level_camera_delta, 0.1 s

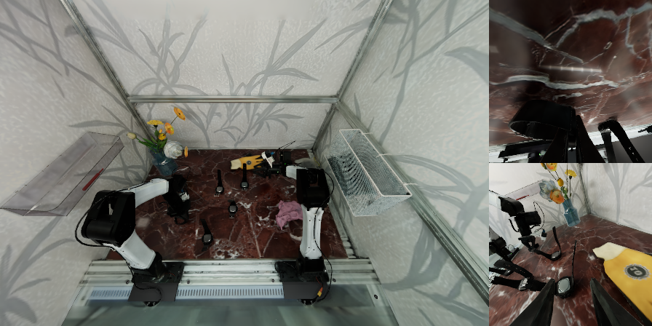R 65 693 531, -98 15 11, 15 35 92, 48. L -303 772 282, 19 95 -25, 98 -15 16, 8. Camera 800, 0 77 64, 100 0 0

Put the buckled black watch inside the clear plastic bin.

R500500500 L500455503502500500492
